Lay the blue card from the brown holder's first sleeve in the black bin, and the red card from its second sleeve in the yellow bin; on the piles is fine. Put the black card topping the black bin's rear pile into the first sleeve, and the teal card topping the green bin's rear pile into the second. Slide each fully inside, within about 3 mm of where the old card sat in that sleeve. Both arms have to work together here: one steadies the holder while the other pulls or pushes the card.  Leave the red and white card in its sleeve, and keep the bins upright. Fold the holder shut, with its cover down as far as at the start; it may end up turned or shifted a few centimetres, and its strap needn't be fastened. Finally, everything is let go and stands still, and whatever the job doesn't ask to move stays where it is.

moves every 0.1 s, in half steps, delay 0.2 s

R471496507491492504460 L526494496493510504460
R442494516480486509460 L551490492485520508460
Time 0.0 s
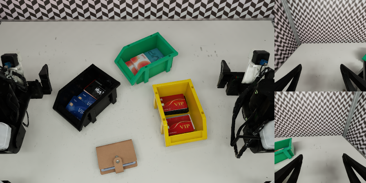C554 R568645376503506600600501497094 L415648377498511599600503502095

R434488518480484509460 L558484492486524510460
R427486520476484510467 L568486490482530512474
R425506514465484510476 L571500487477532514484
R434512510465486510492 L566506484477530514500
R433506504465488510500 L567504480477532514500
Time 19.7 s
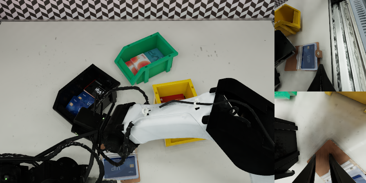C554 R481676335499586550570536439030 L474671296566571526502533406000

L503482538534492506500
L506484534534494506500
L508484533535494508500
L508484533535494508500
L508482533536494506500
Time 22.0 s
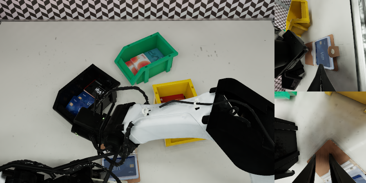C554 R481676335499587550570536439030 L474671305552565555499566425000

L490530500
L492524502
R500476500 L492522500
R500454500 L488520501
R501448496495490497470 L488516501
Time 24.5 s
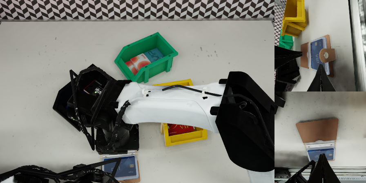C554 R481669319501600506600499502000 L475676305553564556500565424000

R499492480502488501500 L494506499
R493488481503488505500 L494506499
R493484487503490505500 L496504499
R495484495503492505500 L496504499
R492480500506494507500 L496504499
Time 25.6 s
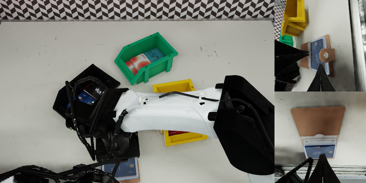C554 R482671314503600504600497509000 L475676305553564556500565424000

R499492504 L496506499
R501500506 L496504499
R501502504 L496504499
R503504503 L496504499
R502504501 L496504499
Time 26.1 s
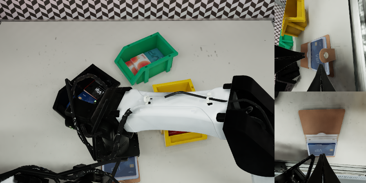C554 R481669314500600506600500510000 L475676305553564556500565424000

L496504499
L496504499
L496504499
R501516485 L496504499
R500528475 L496504499
R499530471 L496504499
R494528477 L496506499
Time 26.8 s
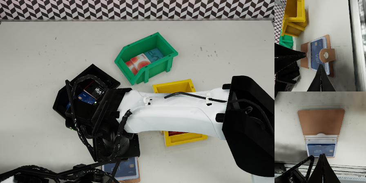C554 R481670314501600506599499511000 L475676305553564556500565424000

R493524487501506504500 L496504499
R494524491501506504500 L496504499
R494522493500506502500 L496504499
R493520496 L496504499
R494520499 L496504499
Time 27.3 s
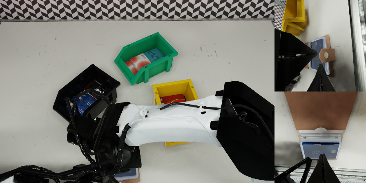C554 R482675310501600506599498512000 L475676305553564556500565424000

R498524499 L496504499
R500528498 L496504499
R501530498 L496504499
R501526498 L496504499
R501524498 L496506499
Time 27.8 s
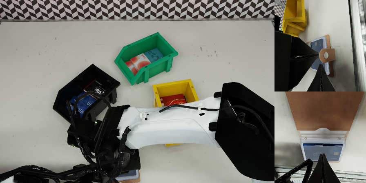C554 R481677309499600507599501512000 L475676305553564556500565424000

R503522497497504497500 L496504499
R503522497497504497500 L496504499
R501522498 L496504499
R503522497497504497500 L496504499
R503522497 L496506499
R503522497 L496504499
R506526499497502495500 L496504499
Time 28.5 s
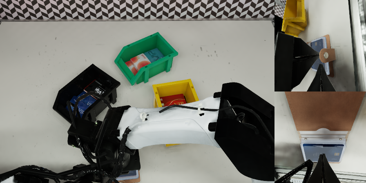C554 R481677309498600507599501511000 L475676305553564556500565424000

R508532500497502495500 L496504499
R508532508497502495500 L496504499
R506532517497502495500 L496504499
R506532523497502495500 L496504499
R503532528 L496504499
R503532536 L496504499
R504532542501500494500 L496504499
R505532544501500494500 L496504499
R504532549502500493500 L496506499
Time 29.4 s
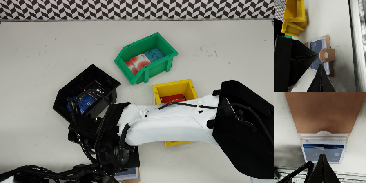C554 R480677311498600505599502511000 L475676305553564556500566424000

R505532548502502493500 L496504499
R505532546504502493500 L496504499
R506532542504500493500 L496504499
R506532540504500493500 L496504499
R506532542504500493500 L496504499
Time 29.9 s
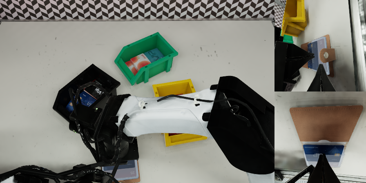C554 R480677315497600504599502510000 L475676305553564556500566424000

R506532542502500493500 L496504499
R507532537502500493500 L496504499
R508532533504502493500 L496504499
R508532531504502493500 L496504499
R508532531504502493500 L496504499
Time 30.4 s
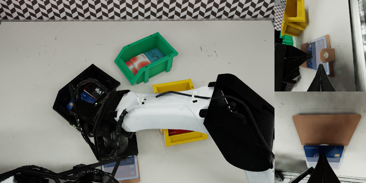C554 R479677318497600504599502511000 L475676305553564556500566424000

R508532531504502493500 L496504499
R508532531504502493500 L496504499
R508532531505502495500 L496504499
R508532531505502495500 L496504499
R507510519505502495500 L496504499
R506488509505502495500 L496504499
R506482509505504495540 L496504499
R502476510507502494540 L496504499
R503474514505504495540 L496504499
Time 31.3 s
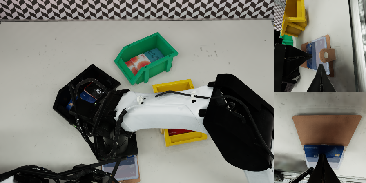C554 R479677318498600504599502512007 L475676305553564556500566424000

R499476513504502499540 L496504499
R501478512502502500540 L496504499
R501480514502502500528 L496504499
R499478515502502500513 L496504499
R498476517502502500505 L496504499
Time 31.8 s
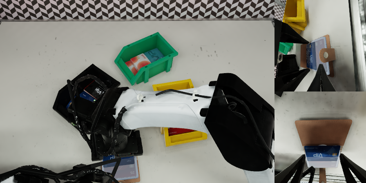C554 R480675319500600507599500511085 L475676305553564556500566424000

R499478515 L496506499
R501482512 L496504499
R502486510 L496504499
R502488508 L496504499
R500488508 L496504499
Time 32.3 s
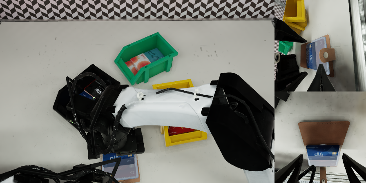C554 R479674320499600507599500511093 L475676305553564556500566424000

R500488508 L496504499
R500490508 L498504499
R503496505 L498504499
R504500501 L498504499
L498504499
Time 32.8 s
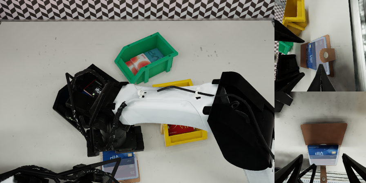C554 R479672321499600508599500510093 L475676305553564556500566424000

L498504499
L498504499
L498504499
R498510500 L498504499
R497518503 L498502499
R497524505500498500500 L498502499
R497528505 L498504499
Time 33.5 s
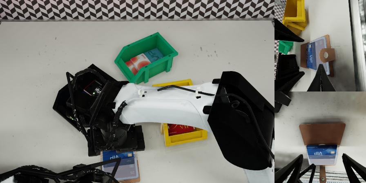C554 R479672321500600507600499510093 L475676305553564556500566424000

R497526505 L496504499
R500524502 L496504499
R502524501 L498504499
R504526499 L496504499
R502526500 L496504499
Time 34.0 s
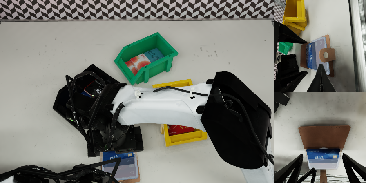C554 R479675322500600508599499511093 L475676305553564556500566424000

R502522500 L496504499
R502518500 L496504499
R504514499500498500486 L496504499
R504512499500498500486 L496504499
R503512497500498500491 L496504499
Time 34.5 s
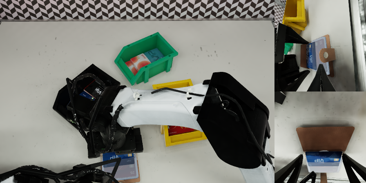C554 R478677322500600508599499511091 L474676305553564556500566425000

R501510496 L498506499
R503510497 L498504499
R503510497 L498504499
R503510497 L500504498
R503510495 L497504497
R503510497 L499504496
R503510497 L500504498
R505510497 L498504499
R503510495
R503510495
R505510497 L497504497
R505510497 L498504499
R503510497 L498504499
R505508497496500499514 L498504499
R507508496494500499514 L499504496
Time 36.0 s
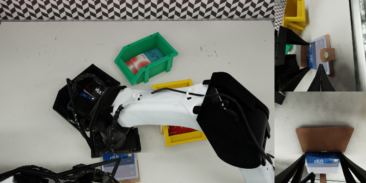C554 R479677322500600508599499511081 L474676305553564556500566425000

R510506498491500498509 L497506497
R518508500488500495500 L498504499
R518510498488500495500 L498504499
R518512498490500494500 L498504499
R518514498494500493500 L499506496
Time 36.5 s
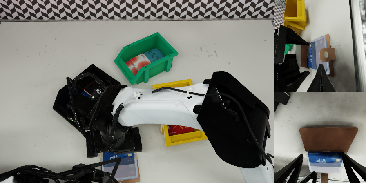C554 R477677322497600506599502512093 L474676305553564556500566425000

R518514498494500491500 L499504496
R518512498496500491500 L499504496
R518514498496500491500
R518514498496500491500 L500504498
R518514498496500491500 L500504498
R518514498496500493500
R518514498496500491500
R516502498496500493500
R514492499496502493500
R512484499498502492500
R508474498499502494500
R504478499
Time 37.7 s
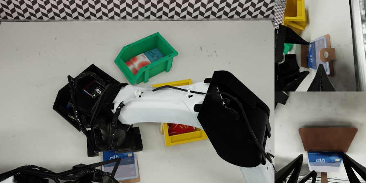C554 R478677322498600504599502512093 L474676305553564556500566425000

R506486501
R508494500
R506498499
R506502499
R506504501
R504502501
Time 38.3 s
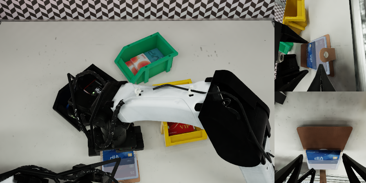C554 R479676322500600504599500511093 L474676305553564556500566425000

hold
hold
R500496502
R500496502
R502496501
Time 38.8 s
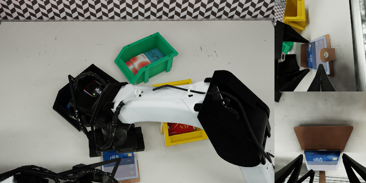C554 R479677322500600504599500511093 L474676305553564556500566425000

R502496501
R500496502
R498494500
R498494500
R498494500
R498494500
R498494500
R498494500
R498494500
R498494500
R498494500
R498494500
R498494500
R498496500
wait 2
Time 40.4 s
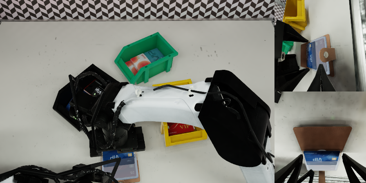C554 R480676322500600504599500511093 L474676305553564556500566425000

hold
R500502500
R500506500
R498510500
R498512500
R500516500
R501518498
R503518497
R505518497
R506516499
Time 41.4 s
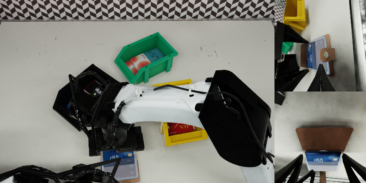C554 R479676323499600505599501511093 L474676305553564556500566425000

R505516497
R503514497
R503512497
R502510500
R504510499
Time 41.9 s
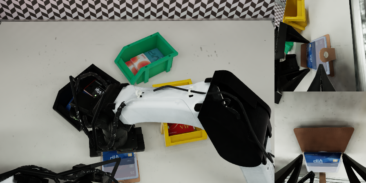C554 R479677322499600505599501511093 L474676305553564556500566425000

R502508500
R502508500
R501508498
R501506498
R502504500
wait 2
